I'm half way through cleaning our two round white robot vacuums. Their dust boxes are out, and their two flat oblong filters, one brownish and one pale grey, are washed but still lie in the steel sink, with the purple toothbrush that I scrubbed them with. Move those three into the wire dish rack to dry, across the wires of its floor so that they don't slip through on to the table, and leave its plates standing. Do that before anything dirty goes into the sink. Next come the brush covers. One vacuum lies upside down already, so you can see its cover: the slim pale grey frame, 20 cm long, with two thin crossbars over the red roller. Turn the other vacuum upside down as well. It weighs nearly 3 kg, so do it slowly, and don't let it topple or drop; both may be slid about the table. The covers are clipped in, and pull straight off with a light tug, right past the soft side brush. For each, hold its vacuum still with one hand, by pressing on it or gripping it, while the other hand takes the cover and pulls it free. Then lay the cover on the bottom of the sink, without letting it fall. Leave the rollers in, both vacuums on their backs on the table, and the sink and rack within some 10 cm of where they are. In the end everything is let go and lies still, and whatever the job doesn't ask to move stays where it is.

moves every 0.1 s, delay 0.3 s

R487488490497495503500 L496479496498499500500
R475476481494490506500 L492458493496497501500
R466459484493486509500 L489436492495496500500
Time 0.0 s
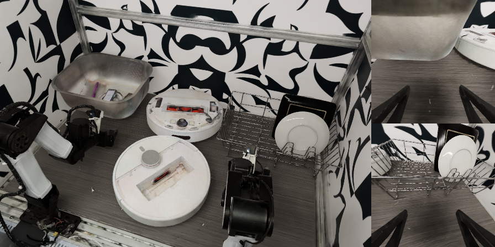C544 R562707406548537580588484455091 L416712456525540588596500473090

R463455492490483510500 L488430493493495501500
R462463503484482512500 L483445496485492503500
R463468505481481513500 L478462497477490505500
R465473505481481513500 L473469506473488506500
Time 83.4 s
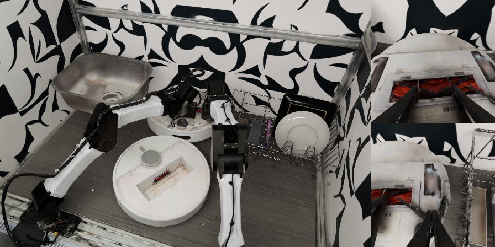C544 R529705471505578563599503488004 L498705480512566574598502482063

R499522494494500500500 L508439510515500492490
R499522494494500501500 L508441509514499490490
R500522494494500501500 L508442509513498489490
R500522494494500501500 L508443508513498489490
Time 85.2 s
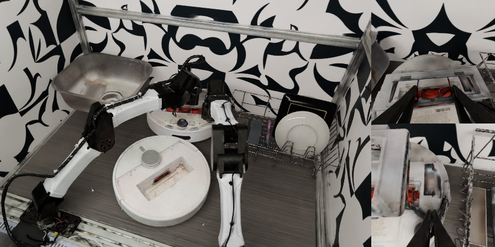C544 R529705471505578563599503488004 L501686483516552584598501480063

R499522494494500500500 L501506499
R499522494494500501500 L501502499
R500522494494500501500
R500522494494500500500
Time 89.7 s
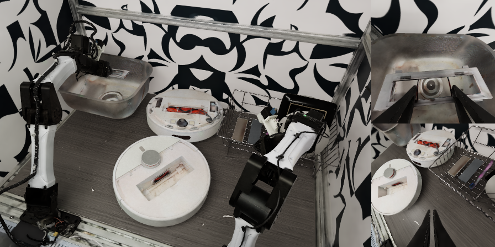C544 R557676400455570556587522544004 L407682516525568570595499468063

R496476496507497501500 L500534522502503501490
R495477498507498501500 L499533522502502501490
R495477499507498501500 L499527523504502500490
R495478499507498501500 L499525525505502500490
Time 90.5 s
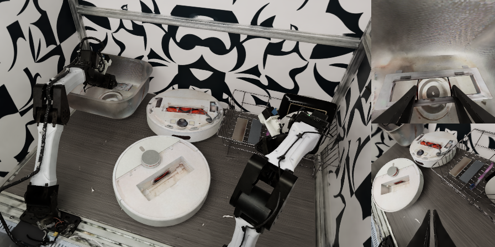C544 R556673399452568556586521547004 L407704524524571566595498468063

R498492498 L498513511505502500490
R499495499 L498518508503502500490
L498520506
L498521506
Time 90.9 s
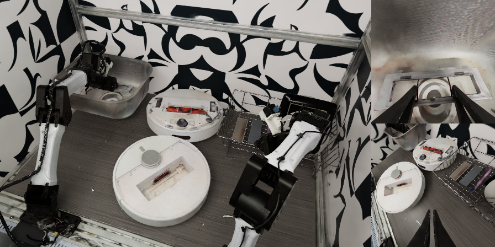C544 R555670399451565558585521548004 L408707526524569568595499468063

R501502501 L498523505
R501502501 L498525505
R501502501 L498523505
R501502501 L498520505
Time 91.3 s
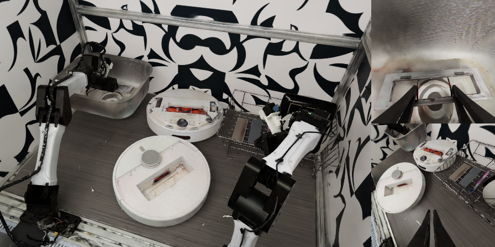C544 R555669398451565559585520549004 L408708527524569569595499467063

R501502501 L498517504
L498515504
L498515503
L498515503
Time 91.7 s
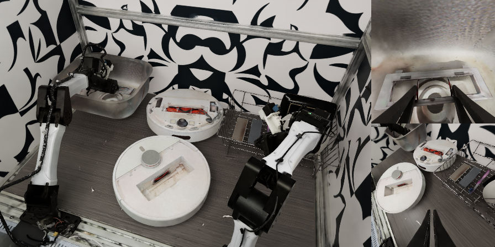C544 R555669399451565559585520549004 L408710527524569569595499467063

L498514502
L499510501
L500504501
hold
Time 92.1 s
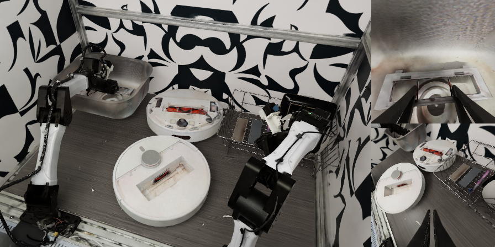C544 R555669399452565559585520548004 L407713528525568568594499467063

L500502499
L500502499
L500502499
L500502499
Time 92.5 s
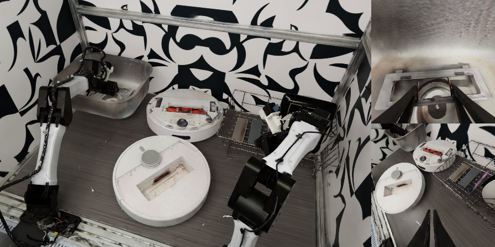C544 R555669399452565559585519548004 L407714528526568569594499466063

L500502499
L500502499
L500502499
L500502499
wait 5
L500501499499500501519
L501501499499500501519
L501500499499500500515
L501496501
L500495501
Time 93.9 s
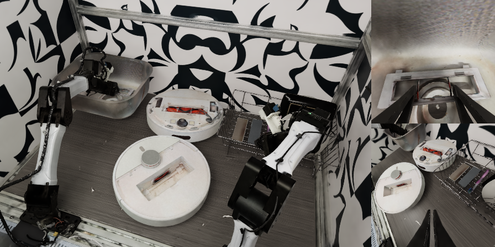C544 R555669399452565559585519548004 L407715528525569568594500466081

L501495501
L501476501501499499500
L501457501501498499500
L499440498501497500500
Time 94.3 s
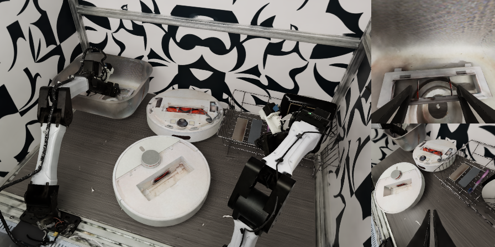C544 R555669399452565559585519548004 L407715527525569568594500466081

L496431493501497500500
L491434475498499500500
L487434460496501501500
L487426450496503500500
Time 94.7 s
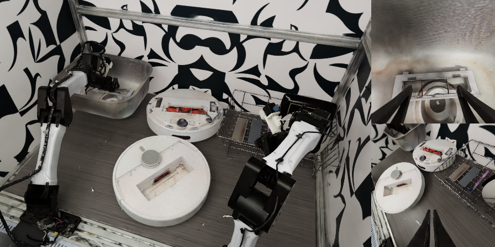C544 R555669399452565559585520548004 L406704528523569568594501467081

L489436462499503500500
L488438461499504499500
L491449452495504497500
L495450439492505494500
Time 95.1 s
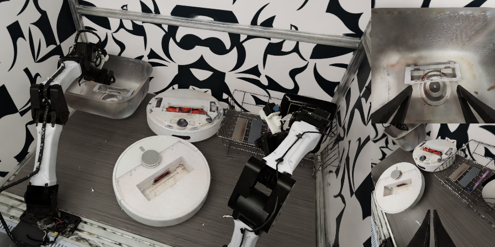C544 R555669399452565559585520548004 L404688518524573564594500466081

L501450437493505491500
L505454438494504489500
L509464443494504488500
L508479459495502491500
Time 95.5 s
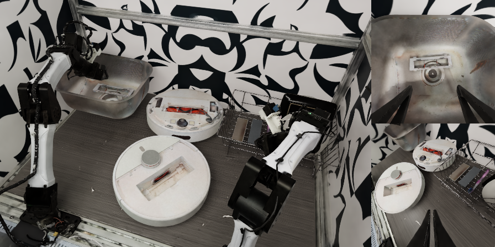C544 R555669399452565559585520548004 L402677504527578557593494463081

L509486461494501489500
L510487458493500487500
L512485450492500485500
L510480462496500488500
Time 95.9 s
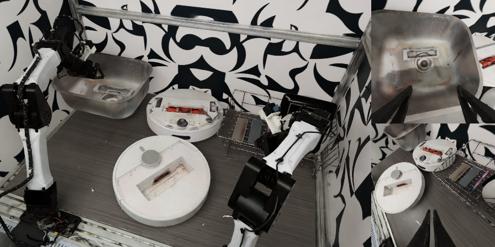C544 R555669399452565559585520548004 L404671492535578551591485461081

L511478462497500487505
L512482459496500486505
L514488451492500484500
L510486463495499487500
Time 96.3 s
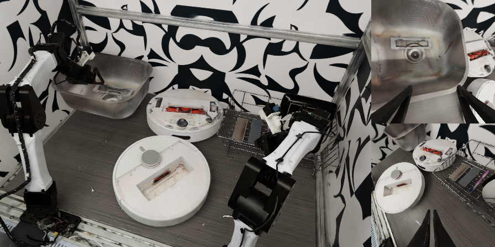C544 R555669399452565559585520548004 L407670480542579545589474462083

L511484463496499487500
L512487459495499486500
L514490451492500484500
L511487464495500487500
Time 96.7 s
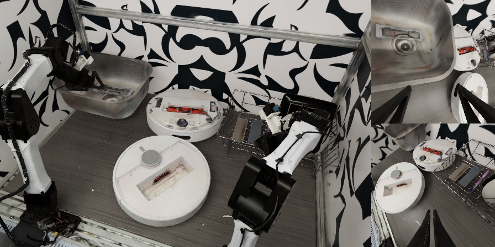C544 R555669399452565559585520548004 L410670469550577539586462464085

L512489463495500486500
L513494459493500485500
L514499451491500483500
L512493464495500486500
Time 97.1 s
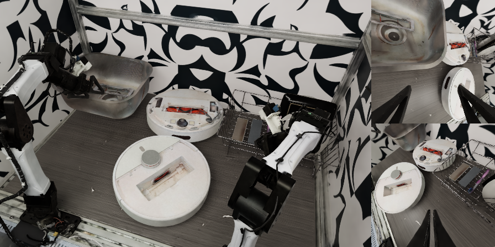C544 R555669399452565559585520548004 L413669459558574534581452467085

L512496465495500486500
L513501464494500485500
L514508457491500483500
L514511457491500482505
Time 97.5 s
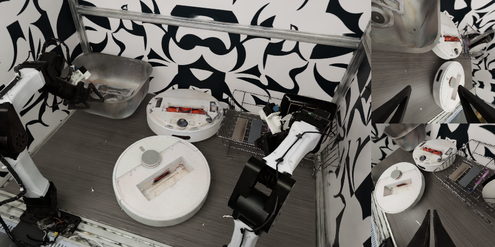C544 R555669399452565559585520548004 L416671447565571528576441472085

L514511460492500481505
L514513462492500481500
L513515464492500481500
L513517466493500480500
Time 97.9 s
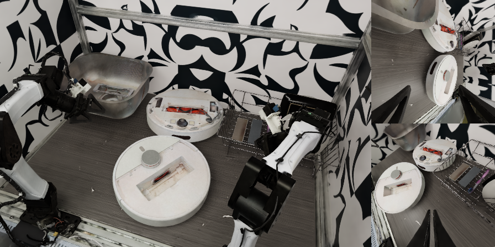C544 R555669399452565559585520548004 L419678434573565520568430480089

L512519467493500480500
L512520468493500480500
L512519470493500480500
L511519471493500480500
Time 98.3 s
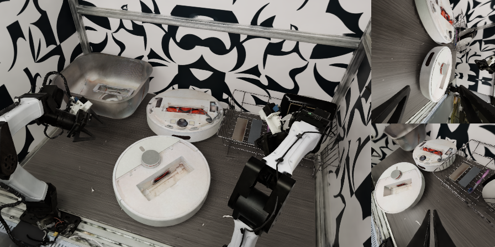C544 R555669399452565559585520548004 L422688422582556513557419488089

L511520472493500480500
L511520473494500481500
L510517476495500482500
L508507484497500485500
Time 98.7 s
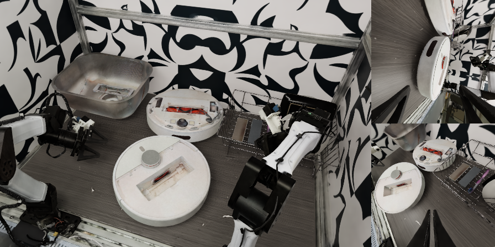C544 R555670399452565559585520548004 L425699412589545508546411497089

L507506490499500488500
L506507493499500490500
L506510491498500492500
L505507491498500493500
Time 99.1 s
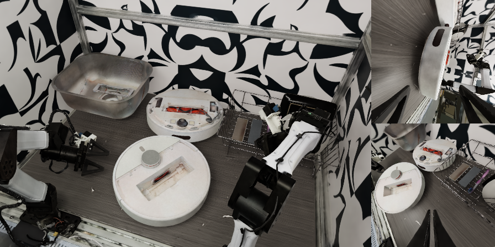C544 R555670399452565559585520548004 L427706407593537507537407501089

L505505493499500493500
L505503493499501493500
L505504492498501494500
L505503492498501494500
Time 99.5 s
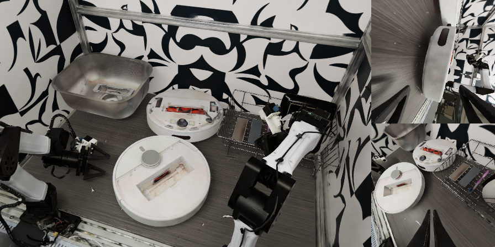C544 R555670399452565559585520548004 L427710406593535508535406502089

L505504491498502494500
L505504491498502494500
L505501491498502494500
L504498491499501495500
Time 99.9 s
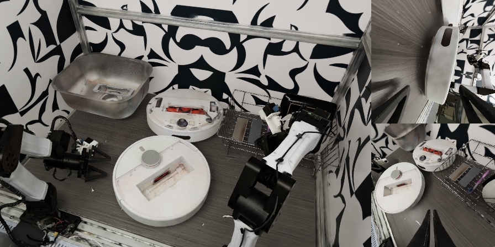C544 R555670399452565559585520548004 L428713406594534508534406502089

L504495492498501495500
L503495492498501495500
L503495491498501495500
L503495491498502495500
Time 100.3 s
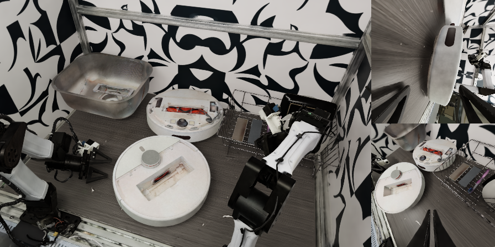C544 R555670399452565559585520548004 L428715406594534508534406502089

L503495492498501495500
L502495495499501496500
L501497496
L501498499
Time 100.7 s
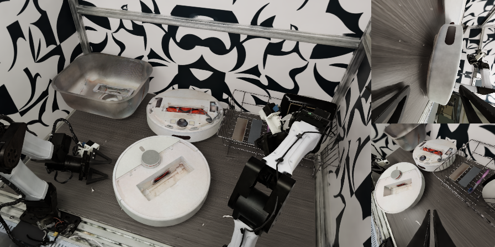C544 R555670399452565559585520548004 L429714405595532508531405503089

hold
hold
hold
hold
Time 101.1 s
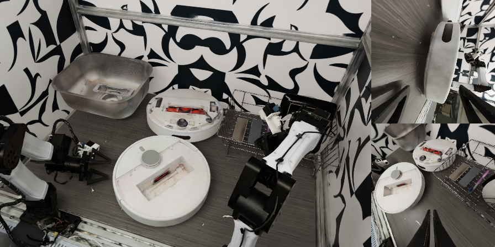C544 R555670399452565559585520548004 L429713404595529507529404504089

L504504495500503501500
L508506491500506501500
L512508487500508501500
L513510487500508501500
L515508490500508501500
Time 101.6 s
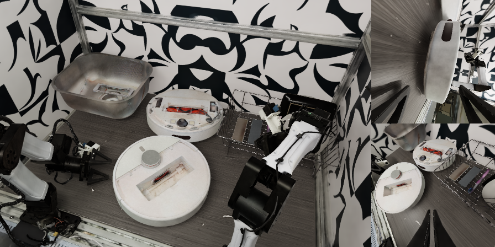C544 R555670399452565559585520548004 L430713402596529504529404502089

L517505494500507501500
L518503497501507501500
L518503498501506501500
L518505499500506502500
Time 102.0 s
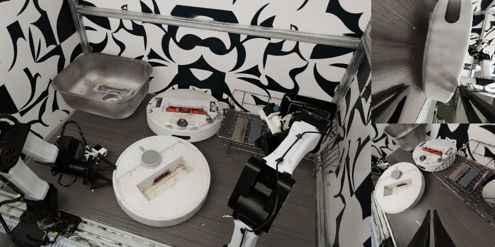C544 R555670399452565559585520548004 L436715397596528493529404499089

L518505500500506502500
L512505503501502503500
L507503509502499503500
L503502512503497503460
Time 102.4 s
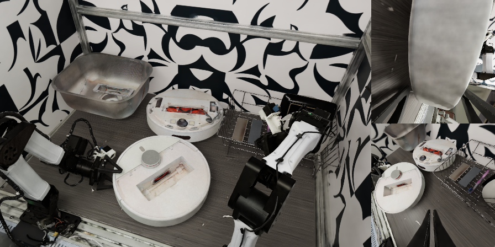C544 R555670399452565559585520548004 L442715393595527482527404498089

L501502511503497503460
L502498510503499500471
L502498510503499500471
L502498509503499500471
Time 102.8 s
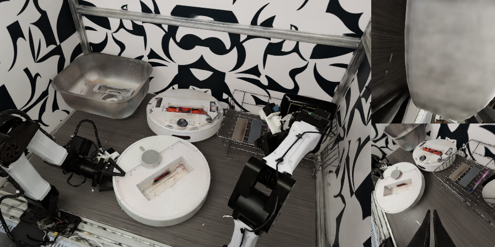C544 R555670399452565559585520548004 L443716393594529481530404498080

L502493509503499498490
L502488509502499497490
L503483508502499496490
L503479508502499494490
L503474508502499493490
L503470507501500491490
L503466506499500489490
L503463504498501487490
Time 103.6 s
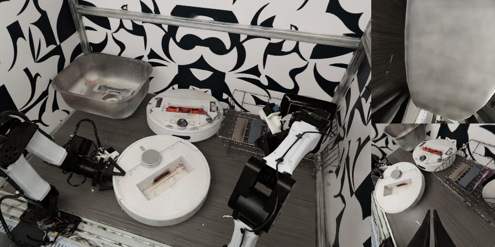C544 R555670399452565559585520548004 L443716394594531483531405497080

L504464503499502486490
L504466502500503486490
L504468502502504486490
L504468502503505486490
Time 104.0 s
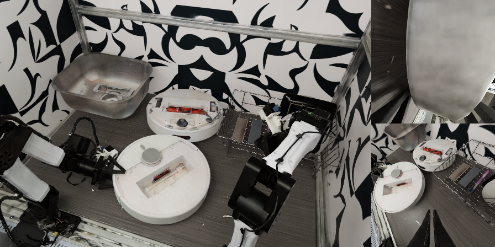C544 R555670399452565559585520548004 L443714395594532486532405500080

L504468501503505486490
L504468502503505486490
L504469501504506486490
L504472499505507486490
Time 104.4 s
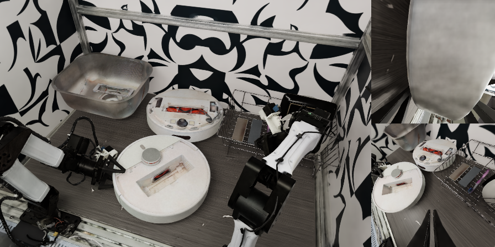C544 R555670399452565559585520548004 L443714395594531487532405503080

L505474496505508487490
L505474496505509487490
L505475495505509487490
L505476495505509487490
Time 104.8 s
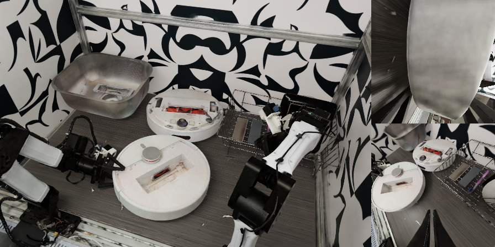C544 R555670399452565559585520548004 L442713396595531489531405505079

L505476495505509488490
L505477494505509488490
L505478493505509489490
L505478493504509489490
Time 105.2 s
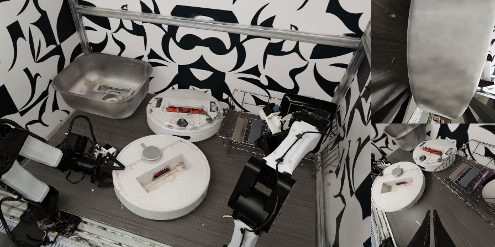C544 R555670399452565559585520548004 L442712397595530490530405504078

L505479493504509489490
L505480492504509489490
L505480492504509489490
L505480492504509490490
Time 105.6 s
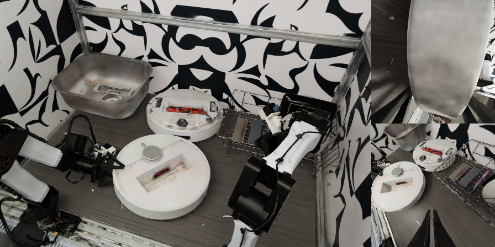C544 R555670399452565559585520548004 L442712397595529490530405504078

L505481491503509490490
L505482491503509490490
L505482491503509490490
L505482491503509490490
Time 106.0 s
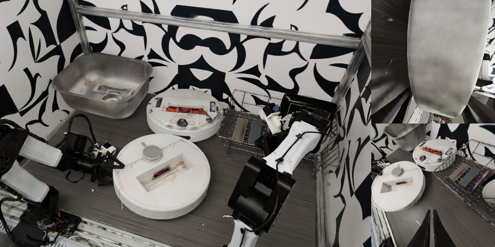C544 R555670399452565559585520548004 L442711397595529491529404503077

L505483491503509490490
L504483491503509491490
L504484490503509491490
L504484490503509491490
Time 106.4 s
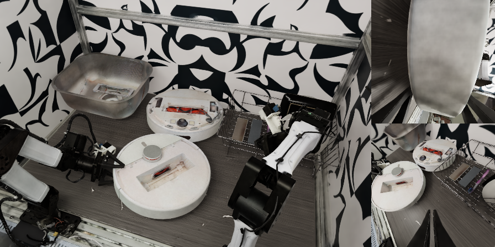C544 R555670399452565559585520548004 L442711398596528491528404503077

L504484490503509491490
L504477491503509495490
L503471493503508499490
L502466494503507502490
L501469493501505506490
L498478490497503511476
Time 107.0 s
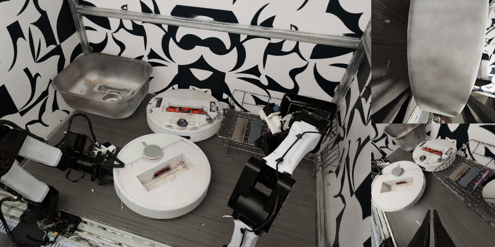C544 R555670399452565559585520548004 L443708398595528490528404502076

L496483489493501515477
L494481490492499517477
L493480491492498519490
L491479493494497521490
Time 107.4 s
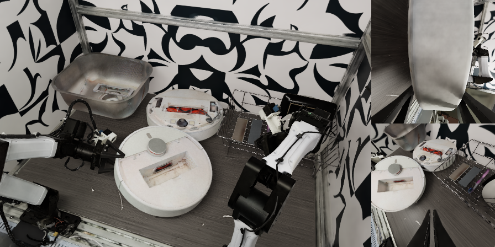C544 R555670399452565559585520548004 L444696400594533490533406492074

L489478494495497523490
L488478496497497525490
L486479497499496527490
L485481497501497526490
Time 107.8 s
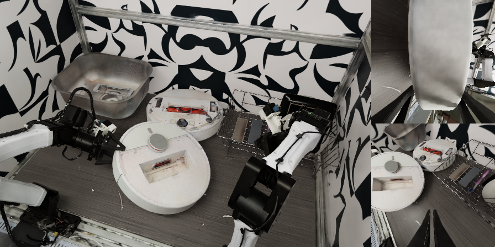C544 R555670399452565559585520548004 L445687401589545490544411493073

L485484498503498525490
L485487499504499524490
L485487500506499524490
L485487501508500523490
